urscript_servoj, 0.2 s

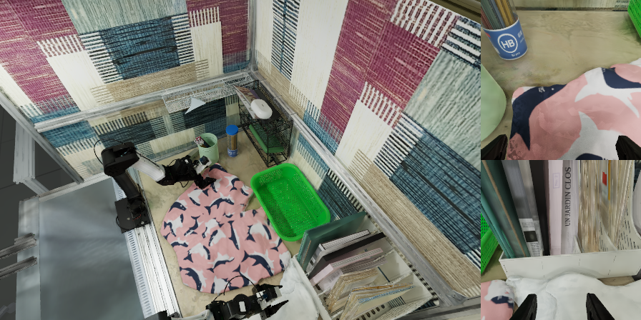R joints -5 79 24 44 3 1, 396 -346 165, 97 -13 -18, -13 -99 -1, 45. L joints -2 88 24 36 -4 -1, 383 303 64, 87 4 -49, 4 -100 -1, 94. Camera 199 -425 1152, 27 54 -80, 90 -44 0
servoj([-0.0942, 1.3773, 0.4266, 0.7758, 0.0497, 0.0148]) # right
rq_move(132) # right
servoj([-0.0320, 1.5411, 0.4138, 0.6276, -0.0618, -0.0195]) # left
rq_move(0) # left

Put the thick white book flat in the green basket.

servoj([-0.1835, 1.3680, 0.7727, 0.2759, -0.1091, -0.0406]) # right
rq_move(255) # right
